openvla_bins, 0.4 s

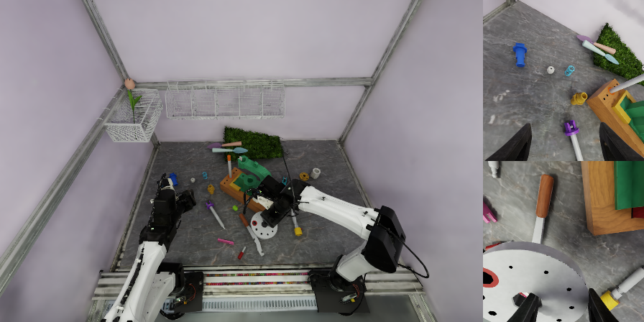R 113 233 792, -19 57 80, 71 -48 51, 46. L -232 141 802, 3 -31 95, 89 -42 -17, 65. Camera 888, 0 -63 -78

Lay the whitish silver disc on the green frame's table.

92 105 127 126 125 152 0 146 120 113 130 165 124 147
